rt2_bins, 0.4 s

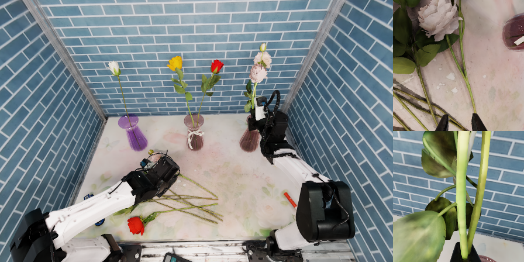R 503 -279 287, 98 15 -14, 17 -98 14, 5. L 259 99 135, 52 -13 -84, 57 -68 46, 23. Camera -60 -25 846, 63 0 -78, -2 -100 -2

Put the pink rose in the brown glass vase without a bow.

0 131 123 106 134 135 124 255 120 130 121 132 157 154 193
